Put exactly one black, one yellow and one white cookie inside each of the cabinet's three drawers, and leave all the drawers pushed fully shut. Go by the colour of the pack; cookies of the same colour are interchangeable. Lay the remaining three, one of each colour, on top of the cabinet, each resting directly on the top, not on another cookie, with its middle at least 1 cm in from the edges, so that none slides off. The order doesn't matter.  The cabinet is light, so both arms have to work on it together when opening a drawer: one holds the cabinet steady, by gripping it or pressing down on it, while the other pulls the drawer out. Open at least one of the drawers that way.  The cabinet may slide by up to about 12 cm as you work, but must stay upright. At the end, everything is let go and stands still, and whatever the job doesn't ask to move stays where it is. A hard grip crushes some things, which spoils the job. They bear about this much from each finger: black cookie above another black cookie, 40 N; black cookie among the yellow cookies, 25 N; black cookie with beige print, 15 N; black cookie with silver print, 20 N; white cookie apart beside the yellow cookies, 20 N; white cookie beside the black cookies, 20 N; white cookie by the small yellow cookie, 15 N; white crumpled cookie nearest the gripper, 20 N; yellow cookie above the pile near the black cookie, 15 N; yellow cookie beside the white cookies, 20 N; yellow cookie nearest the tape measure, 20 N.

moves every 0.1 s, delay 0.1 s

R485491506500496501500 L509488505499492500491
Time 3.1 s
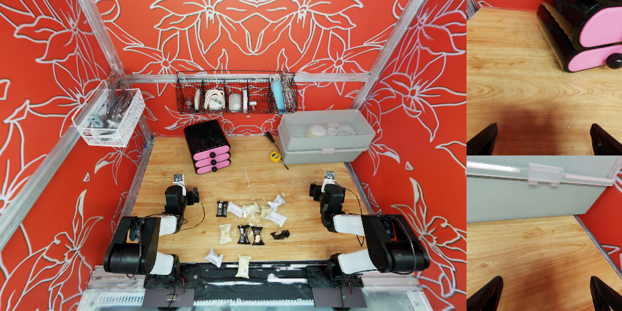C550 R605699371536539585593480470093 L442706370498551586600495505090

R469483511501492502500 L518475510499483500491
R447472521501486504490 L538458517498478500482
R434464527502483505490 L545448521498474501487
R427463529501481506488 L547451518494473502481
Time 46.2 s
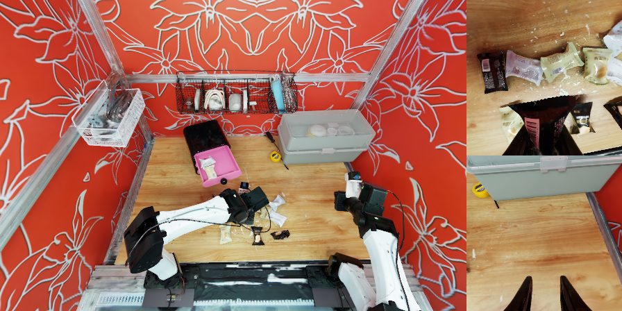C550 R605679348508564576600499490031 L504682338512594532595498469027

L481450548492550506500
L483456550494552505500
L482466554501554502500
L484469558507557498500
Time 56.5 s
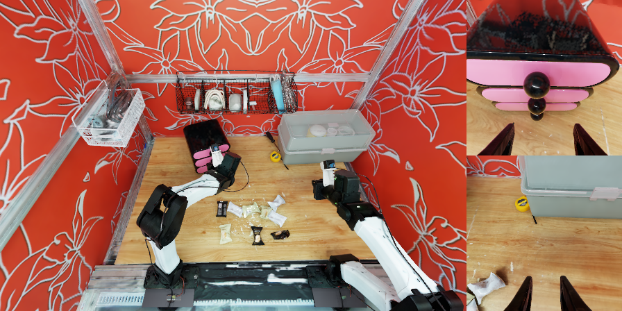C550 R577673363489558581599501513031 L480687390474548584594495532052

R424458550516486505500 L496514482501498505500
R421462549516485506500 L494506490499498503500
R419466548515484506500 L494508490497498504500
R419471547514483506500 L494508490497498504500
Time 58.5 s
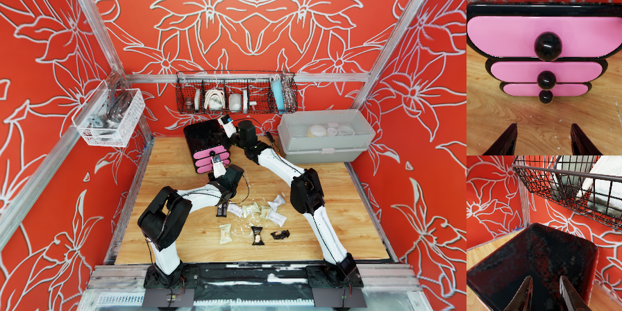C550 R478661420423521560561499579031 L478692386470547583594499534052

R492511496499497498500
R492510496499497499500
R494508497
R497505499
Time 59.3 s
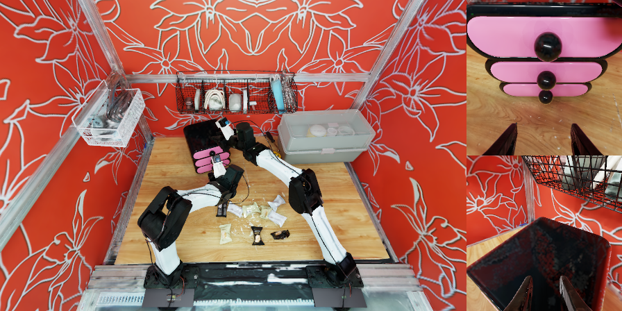C550 R475665418421523557558500581031 L479691386470546584594498534052

R502497501
R501497501
R501497501
R501497501
R501497501
R501497501
R501499502 L499503517502501499500
R501500502502501501500 L498506534503502498500
R501503502 L494512543502502500500
R501507502 L490517546499502502500
R502515502 L490515538498502502500
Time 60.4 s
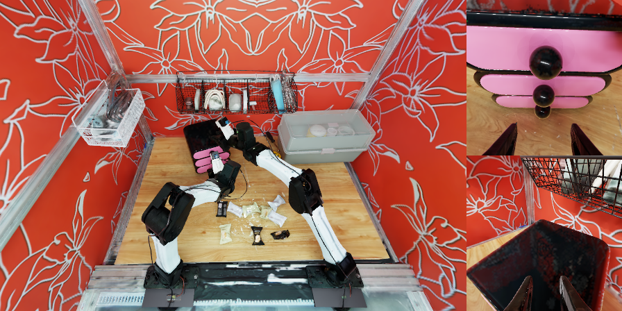C550 R475664419421520557558499581031 L475694397470545584594497535052

R502522501498501498500 L491510531498501501500
R502519500 L496506520
R501514501 L500506512
R502512501 L502507506
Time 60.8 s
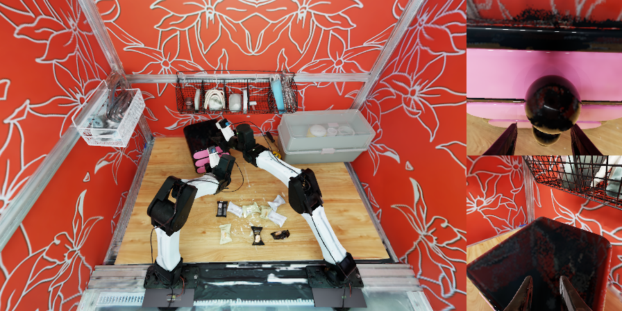C550 R475666419421521557558499581031 L473694402469545584593497536052

R501512501 L502508505
R501512501 L502508505
R501512500 L501507505
R501511501 L500504503
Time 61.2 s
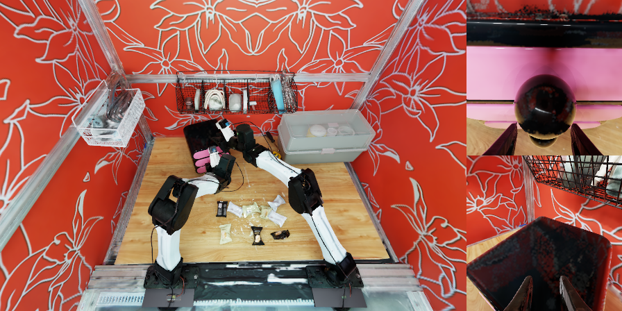C550 R475667419421521557558499581031 L474696403470546584594498534052

R501509501 L499501502
R501507500
R501507500
R501507500
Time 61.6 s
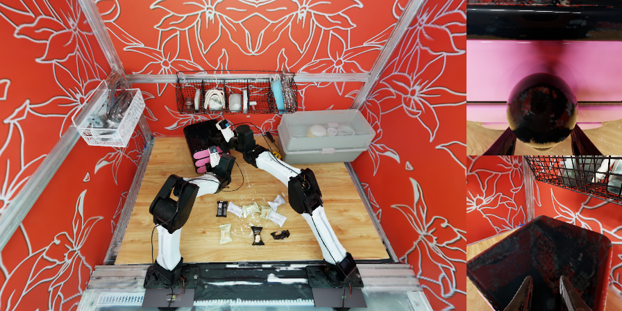C550 R475667419421520557558498581031 L473696403470546584594498534052

R501507500
R501507500
R500507499
R500507499
R501506500
R501507500
R501506500
R500506499
R501516499497500498500 L499500501500500500495
R501526499496500498500 L499500503500500500495
R503544498491501494500 L499500503500500500492
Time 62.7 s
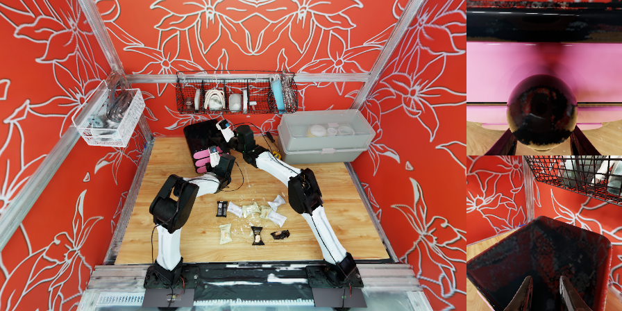C550 R475667419421518558559497581031 L473696404470546584594498535046

R504561495485500490500 L500500502500500500492
R504560495484500490500 L501500501500500500492
R504560494484500490500 L501500500500501500492
R503559494484500490500 L501499500500501500492
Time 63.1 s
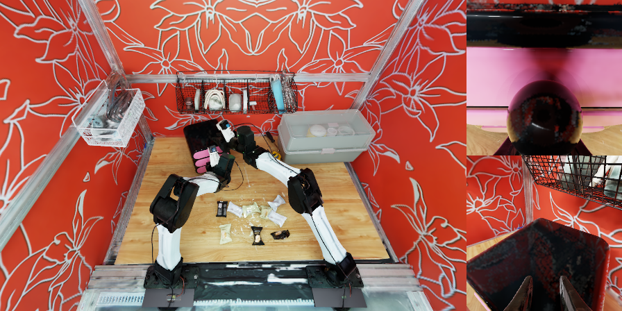C550 R475667419421517558559497581031 L473696404470546584594498535034

R503560494484500490500 L501500500500501500492
R504559494484500490500 L501500499500500500492
R504559494484500490500 L502500499500500500492
R504560495484500490500 L502500499500501500495
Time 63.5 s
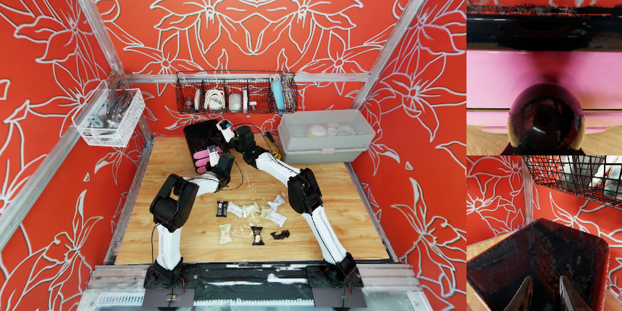C550 R475667419421517558559497581031 L472696404470546584594498535030

R504559494484500490500 L502500499500500500495
R506573492480500487500 L506495486500499498506
R507587490477501485500 L509490473501498497500
R507585490477501485500 L513491455499497496500
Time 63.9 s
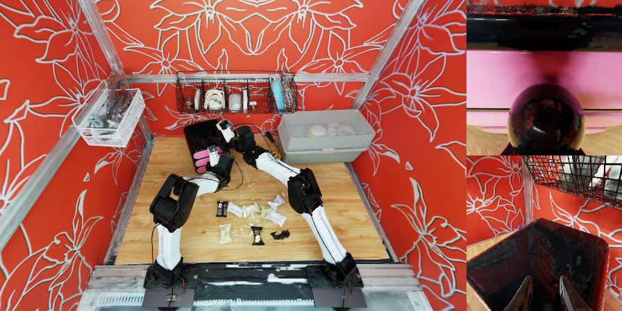C550 R475667419421517559559497581031 L473696403470546583594498535030

R507584490478500486500 L518492441497497495500
R507583491478500486500 L519494437496497494500
R506583490478500486500 L519495436495497494500
R505583490477500486500 L519497436495497495500
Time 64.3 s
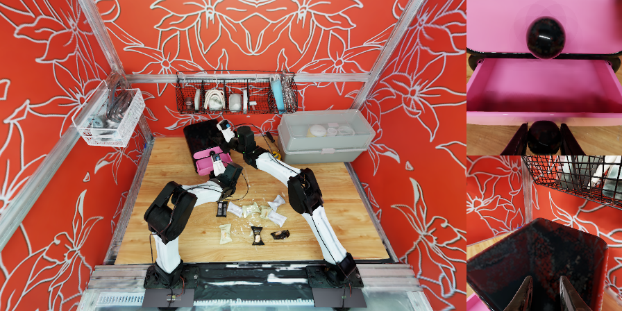C550 R476667419421517559559496580031 L480696386470551581593498536031

R506583490477500486500 L518499436494497495500
R506583491477500486500 L516501443494498496500
R506583490477500486500 L512502450494499498500
R503550494486499492500 L507502467495500499500
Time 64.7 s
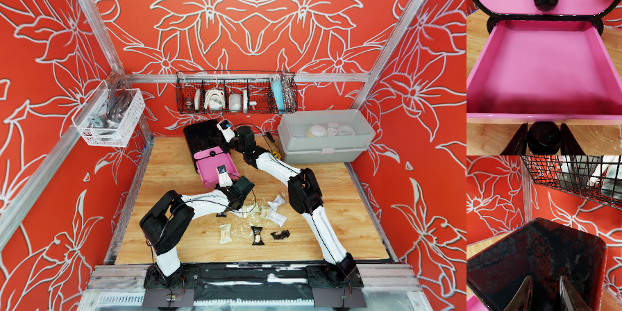C550 R476667419421518559560496580031 L486696369470555578593498537031

R500518498495499498500 L504502481496502499500
R499502498495499498500 L500501490497502499521
R499486497495499498500 L500501492497502499521
R499488497495499498500 L499500492497501500513
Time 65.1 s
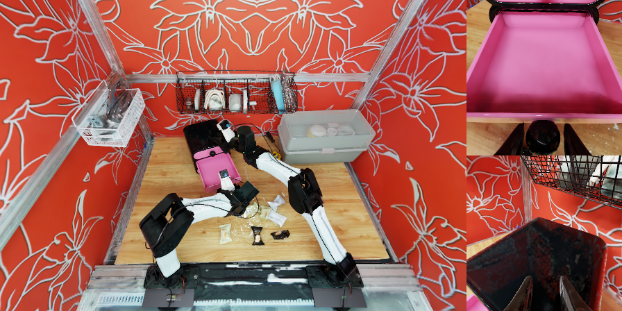C550 R476667419422521559560497580031 L488697366472557577593498536051

R499488498 L497499493
R498486500 L496498493
R498485500502499503500 L495497494
R498485500502499503500 L495497495
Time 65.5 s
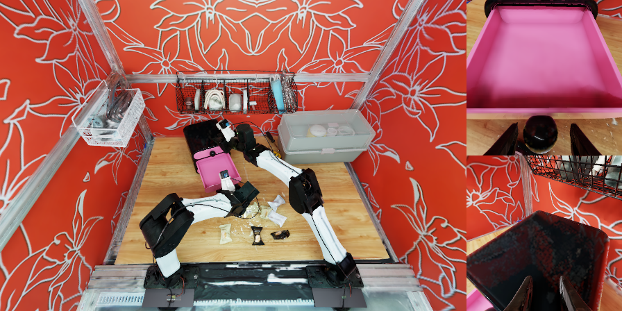C550 R477668419423525558560499580031 L488698365473558576594499535051

R498485500502499503500 L496497496
R498485501502499503500 L497499497
R498485501503499503500 L498501498
R498485500504499503500 L498501499
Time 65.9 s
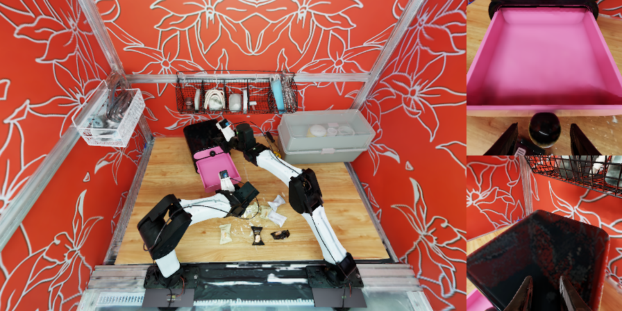C550 R476668419423526558560500580031 L488697364472559576594499535051

R498486499504499503500 L498501500
R498487500503499503500
R499487500503500503500
R499489500503500502500
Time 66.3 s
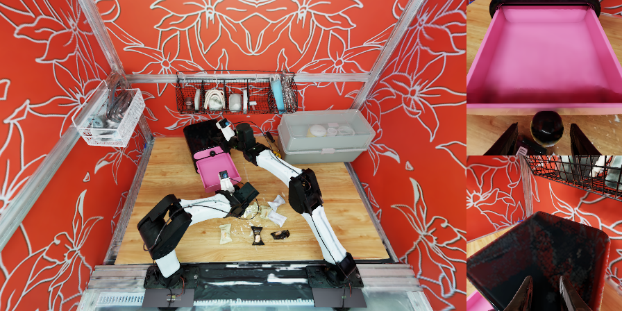C550 R476667419422525557559500580031 L487697364472559576594499535051

R500491500503500502500
R501494500
R501495500
R501498499
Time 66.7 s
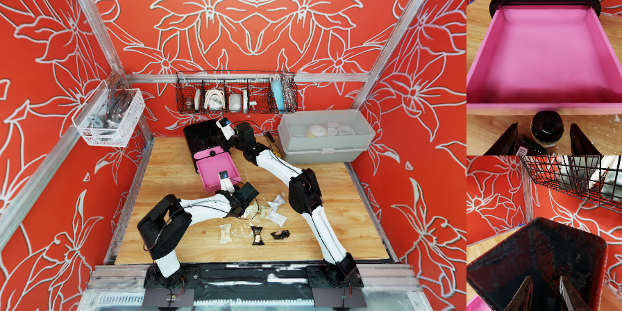C550 R476665419422522558559499580031 L487697364472559576594499535051

hold
hold
hold
hold
R500498499
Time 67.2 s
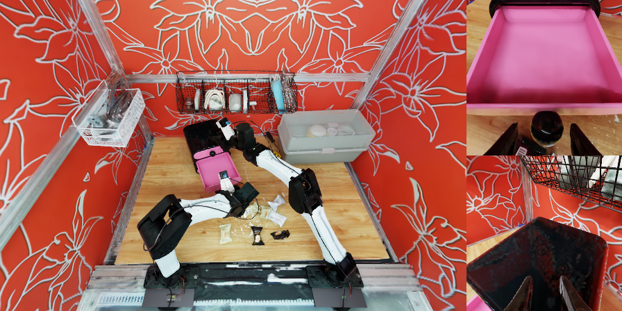C550 R476666419422522558559499581031 L488697364472559576594499535051

R500496499
R501496499
R501496500
R513475495502503501500 L504495486498504502500
R524453490504506503500 L508491472495509504500
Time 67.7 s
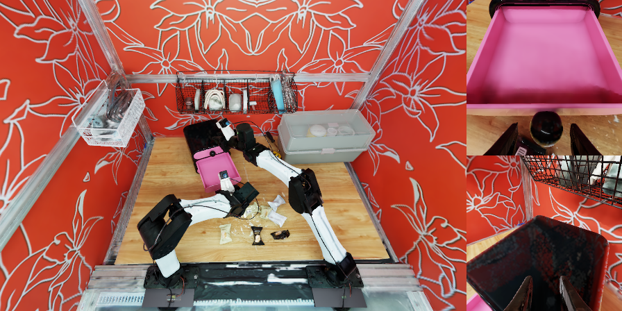C550 R476666419422523558559500581031 L488697364472559576594499535051

R543451485503510502500 L510488468485526513500
R556453483504514503500 L509488470476540521500
R571475483500519501500 L506494475470549527500
R579497486496522499500 L505501477468554529500
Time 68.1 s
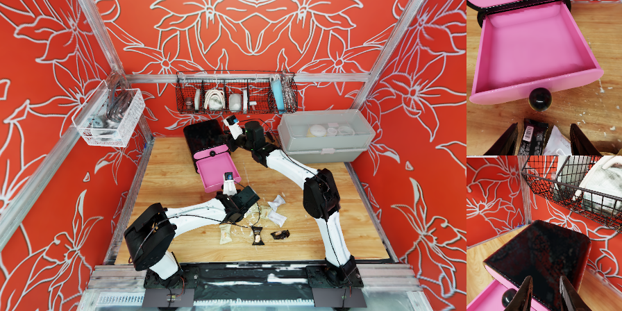C550 R491653410427522564566499575031 L491690355486566574599514506051

R582514484493523497500 L507507478468557529506
R582519482492523496500 L512506478469558526506
R582516478492522496500 L516504480471560521505
R581511476493522497500 L517504480473561517500
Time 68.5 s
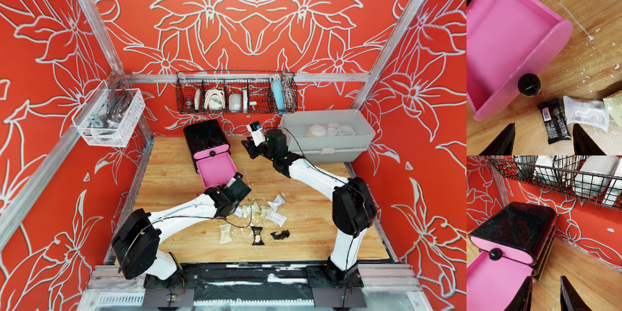C550 R520658400445533577581502558031 L490691350500584554576535446057

R580512472493521497500 L517507481474562514500
R579517469491521496500 L519510482475563512500
R577523466489521496500 L521515483476564509505
R576526464488520496500 L522519484477565506505
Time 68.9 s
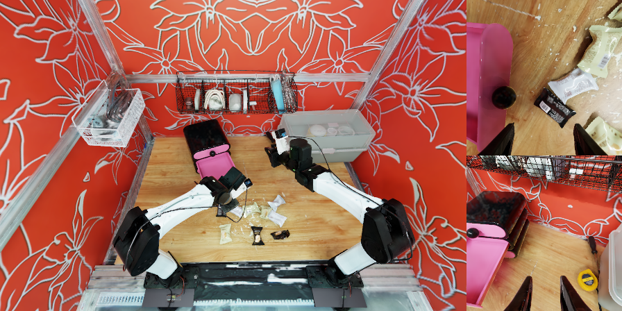C550 R545659388461537584591503541031 L493693348511594532530527409061

R576529460487520496500 L522522485477565503500
R575530458487519495500 L524523486477564500500
R573532455486518495500 L523523488479557497500
R571533453486518495500 L520523488479550495500
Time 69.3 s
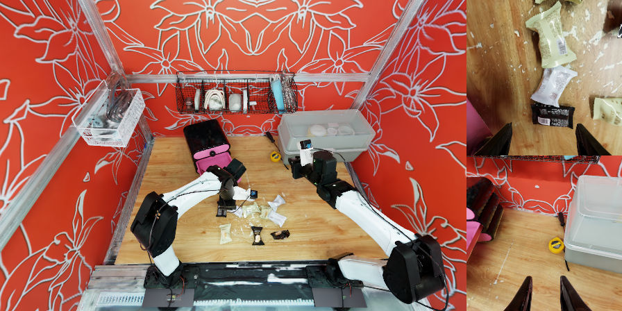C550 R566663377477543587597503524031 L496699348515599508480511403062

R568536451485517495500 L514515490484531495500
R565538448484515495500 L509507492489514496500
R562541447482513496500 L506501491492505496500
R558543445481510496500 L507499493493501496500
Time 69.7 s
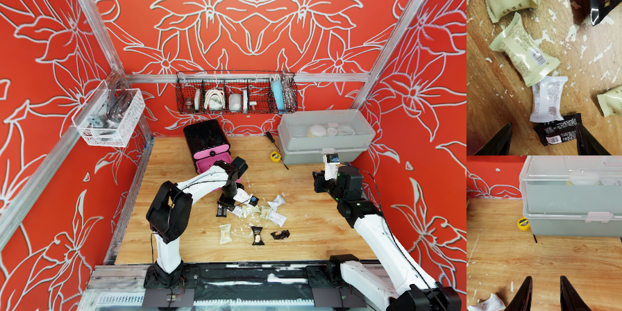C550 R590668361497550586600501503031 L498703348515599497459504409062

R549541454482509498500 L507499494493501496500
R540537463483509499500 L507499494494501496500
R519529479486503501500 L508499494494501496500
R505521489490499501500 L507499494493500496500
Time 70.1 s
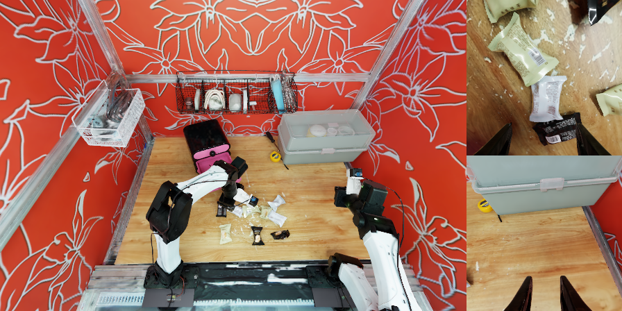C550 R607676349511560579599499487031 L498703347515599496458503409062

R496516495492497501500 L507500494494500496500
R496513497494497501500 L504502495495500497500
R498512497494498501500 L502502496496500499500
R498512497494498501500 L501502498
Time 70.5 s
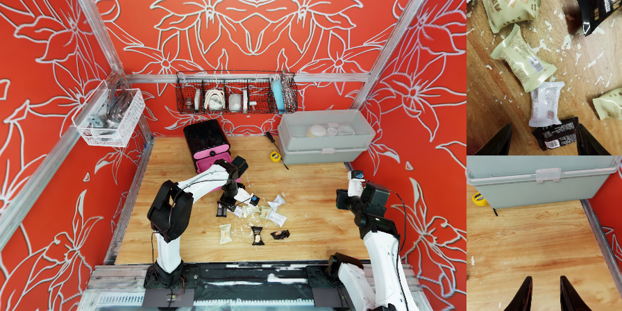C550 R606676349510561579599499488031 L499703346518598492458500409062

R498510497495499501500 L500501499
R499507498497499501500
R500504499
hold
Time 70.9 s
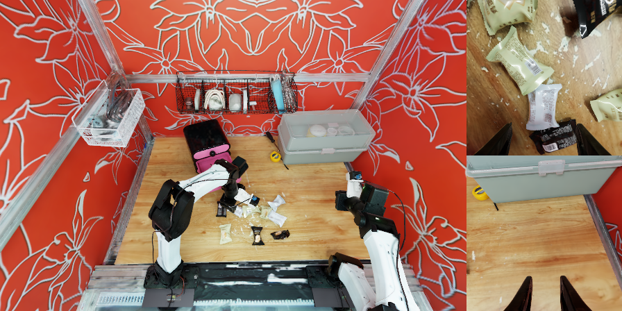C550 R605678348508564577599499490031 L500703346518598491458499409062

hold
hold
hold
L505509505503500498500
L511519509505500497500
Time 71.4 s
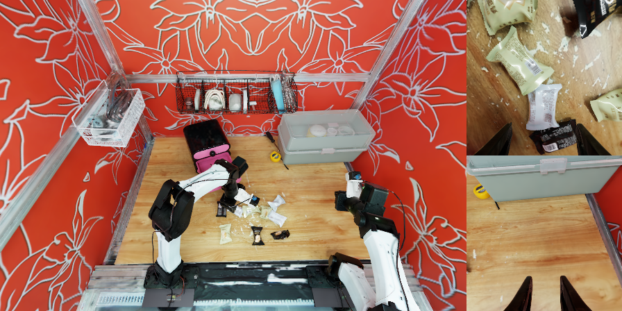C550 R605679348508564577600499490031 L500703346518598491458499409062

L511528508505500497500
L509534505503500498500
L502535498500500501496
L497533494498500503500
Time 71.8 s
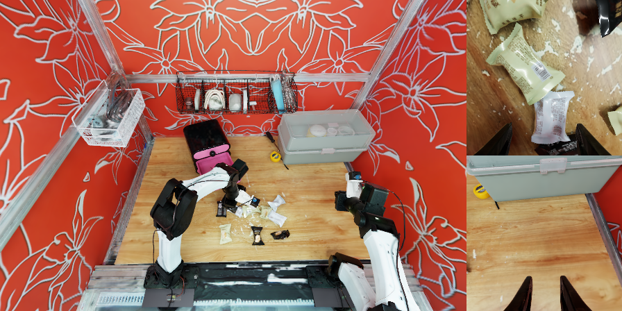C550 R605679348508564577600499490031 L501712348520598493458502409060

L497523494498500502495
L499515496499500502495
L500508498500500501495
L500507498500500501495
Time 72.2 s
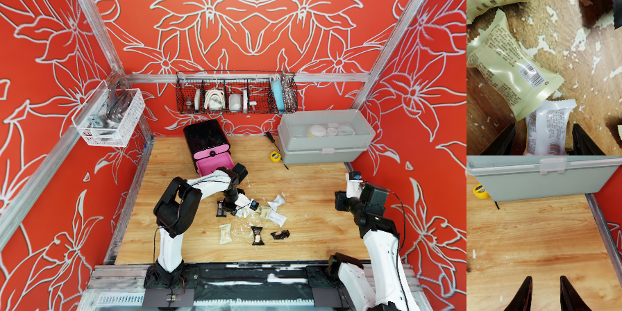C550 R605679348508564577600499490031 L500715347519598492458501409054

L500507497500500501495
L500507497500500501495
L499506497499500501495
L500505498500500501495
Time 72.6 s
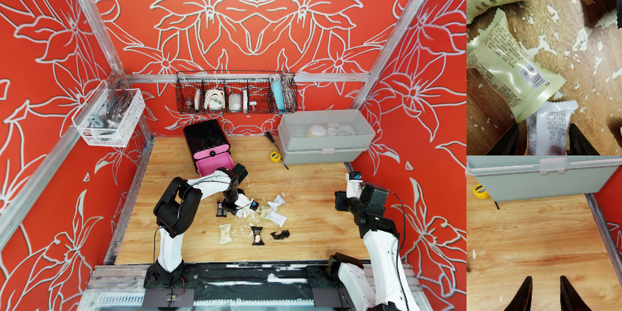C550 R605679348508564577600499490031 L500716347519598492458501409047

L500503498500500501495
L500501499500500501495
L500500500500500501495
L499500500500500500495
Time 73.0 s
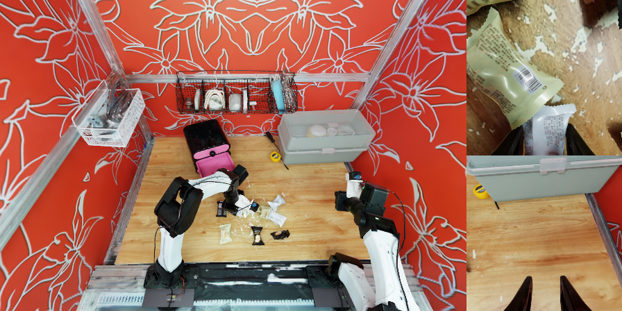C550 R605679348508564577600499490031 L500717346518598492458500409041

L499500500500500500495
L499500500500500500495
L499500500500500500509
L500500501501500500495
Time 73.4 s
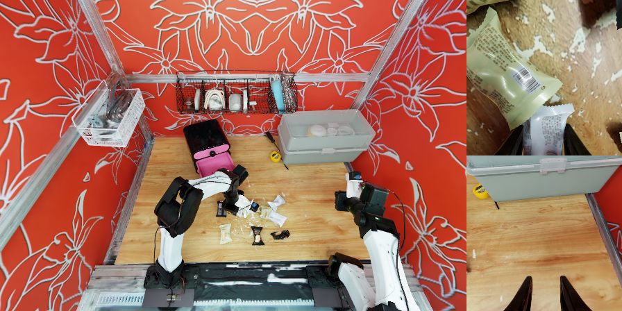C550 R605679348508564577600499490031 L500717346518598491458500409038

L500500501500500500495
L500500501500500500495
L498489499500500500495
L497478497500500501495
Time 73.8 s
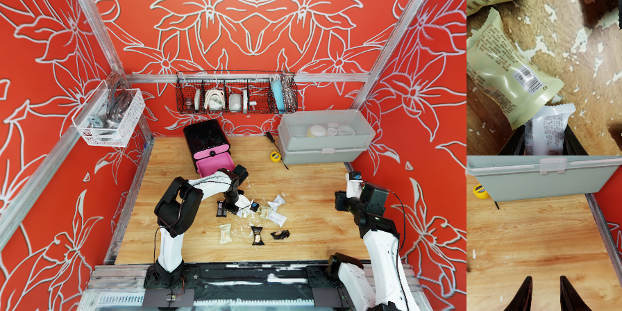C550 R605679348508564577600499490031 L500717346518598492458500409034

L498467498500500500495
L500456500500500500509
L502459503
L502468502502500498500
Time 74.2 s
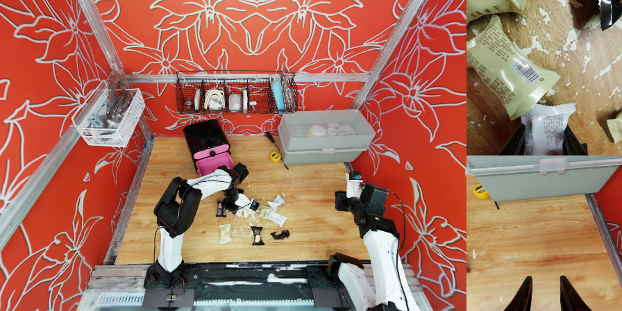C550 R605679348508564577600499490031 L500710347517598491458499409034

L500480499
L499485498
L501485501
L502485502502500498500
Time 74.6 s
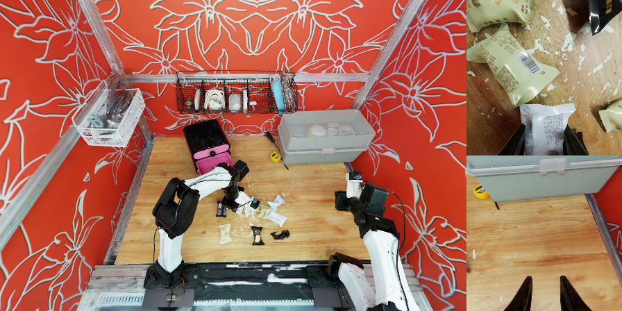C550 R606679348508564577600499490031 L500709346516598489458497409034

L503485502503500497500
L503488503503500497500
L502493501
hold
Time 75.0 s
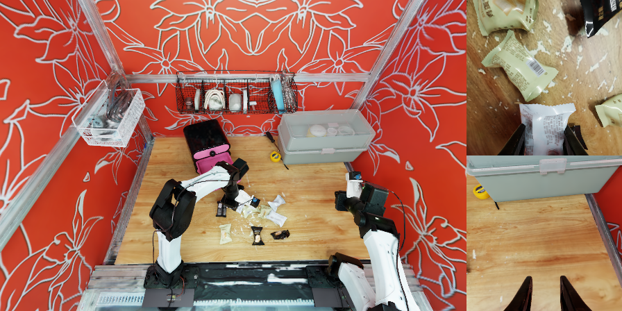C550 R606679348508564577600499490031 L500705346518598492458501409034

L500502500
L500502500
L500502500
L501502499
L501502499
L501502500
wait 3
L500482499499499500500
L499463498498498501500
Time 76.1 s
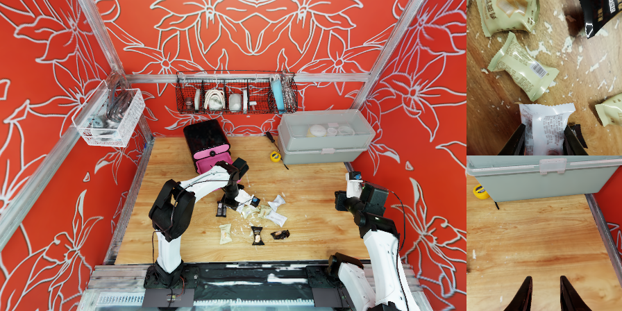C550 R606679348508564577600499490031 L500703347518598492458501409034

L501440509500492499500
L501427517502486498500
L501434536503474497500
L499447553501463497500
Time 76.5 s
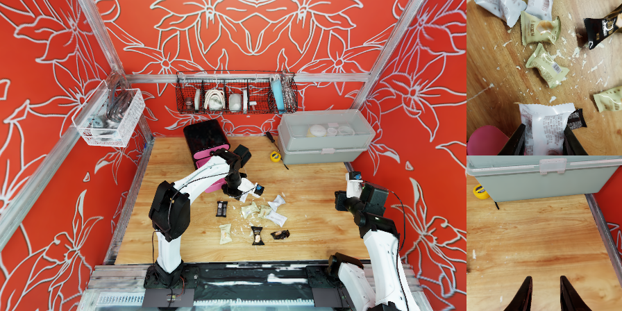C550 R606679348508564577600499490031 L505682354525597502467510406034

L484482568497454498500
L470513574494450499500
L455537565491453502500
L451543559492459503500
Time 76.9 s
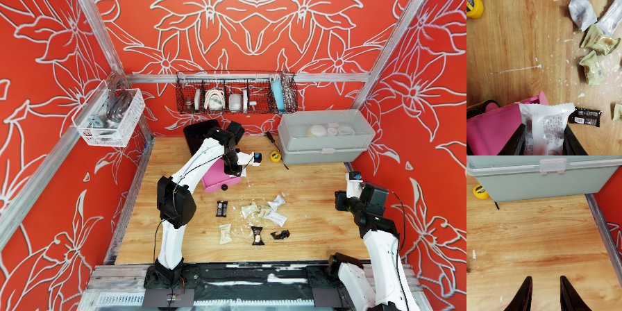C550 R606679348508564577600499490031 L499678376526596510513507401034

L467540541496472502500
L483537527500484501500
L494536507498493503500
L499538493495498504500
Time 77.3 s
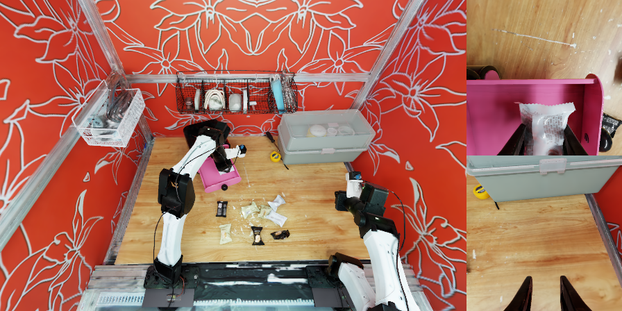C550 R606679348508564577600499490031 L490691384522597509535501407034

L499526494496499504500
L500518498498500504500
L500510502
L499510503
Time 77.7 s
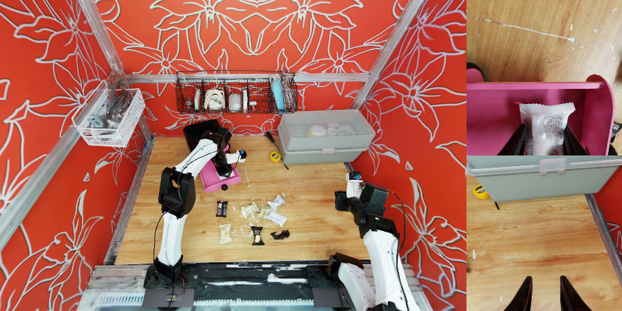C550 R606679348508564577600499490031 L490694382521598507535499406034

L498509503
L498509503
L498509502
L499507501
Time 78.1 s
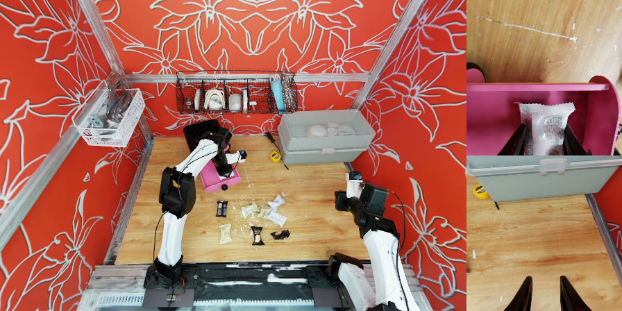C550 R606679348508564577600499490031 L490695383519598507535500406034

L499504500
L499502499
L499502498
L500501498
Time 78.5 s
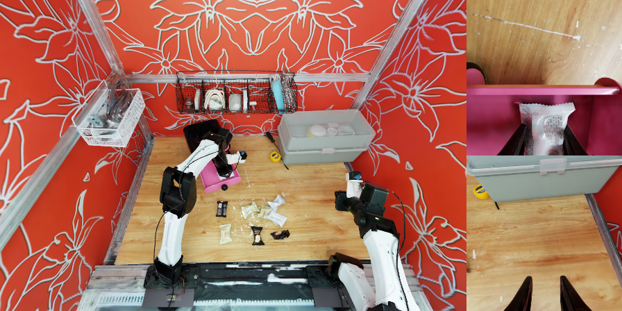C550 R606679348508564577600499490031 L489696383518598507536500407034

hold
hold
hold
L500499500500500499527
